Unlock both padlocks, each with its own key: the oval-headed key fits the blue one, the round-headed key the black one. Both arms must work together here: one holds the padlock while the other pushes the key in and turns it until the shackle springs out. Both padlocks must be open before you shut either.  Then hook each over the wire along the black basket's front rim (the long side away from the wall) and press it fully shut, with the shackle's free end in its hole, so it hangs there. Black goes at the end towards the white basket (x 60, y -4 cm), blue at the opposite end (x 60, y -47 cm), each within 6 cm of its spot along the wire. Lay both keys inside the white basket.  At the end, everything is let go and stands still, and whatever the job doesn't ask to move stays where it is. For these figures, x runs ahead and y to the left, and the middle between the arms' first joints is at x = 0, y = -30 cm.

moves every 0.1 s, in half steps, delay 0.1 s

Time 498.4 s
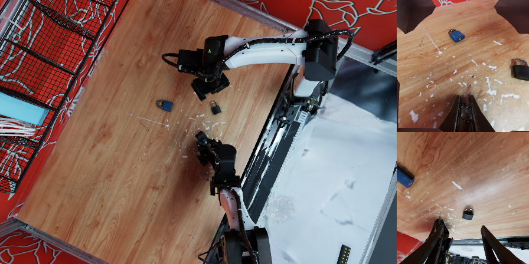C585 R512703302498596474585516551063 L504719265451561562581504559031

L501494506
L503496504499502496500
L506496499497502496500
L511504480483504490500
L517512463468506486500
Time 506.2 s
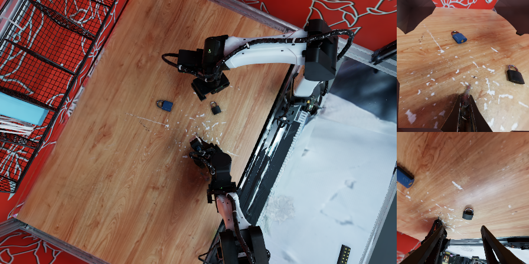C585 R512703302498596474585516551063 L503718263457556571580486559015

L508508499496504499490
L508506499496504499490
L508506499
L508506499
L508506499
L508506499
L508506499
R505502491497504494500 L505506493492502497490
R512506482494510487500 L504506485488502498490
R516518470489514477500 L498482486488500504490
R518528457486516470500 L492458487489498510490
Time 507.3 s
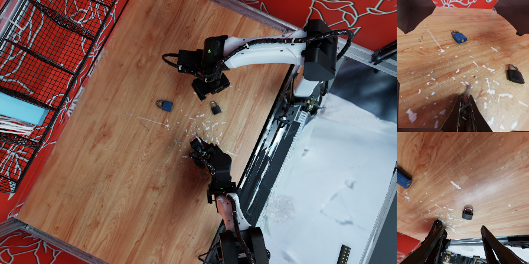C585 R513704302500596473586513549063 L503718263458557570580487559015

R516534451485514468500 L485430494491498523490
R514530454488510471500 L479406507498498533490
R509518464489508479500 L477400521509498533490
R507506475492506487500 L470384534518496540490
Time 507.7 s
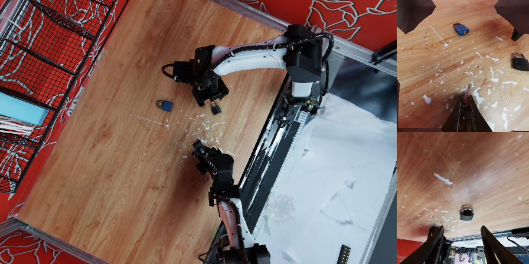C585 R515710296513594469590502544063 L504718257457565562581499558015

R504496485493506493500 L470374543524496541490
R502494488495504497500 L470366547528496543490
R502494488 L470370548531494536490
R503494490 L470378543528494541490
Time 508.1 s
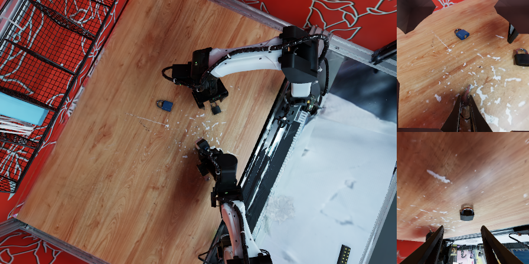C585 R516711295515593467591500542063 L503714256450563560582513555015

R503494490 L468386535523494547490
R501496490 L472392534524494541490
R501496492 L475388536529492534490
R501498496 L479386539532492528490
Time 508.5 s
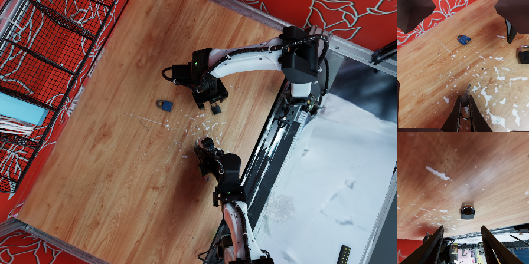C585 R516710294516593466591500541063 L502711255442558557580530551015

L483384541536492525490
L485380540537494523490
L483382541537494523490
L483388541539492519490
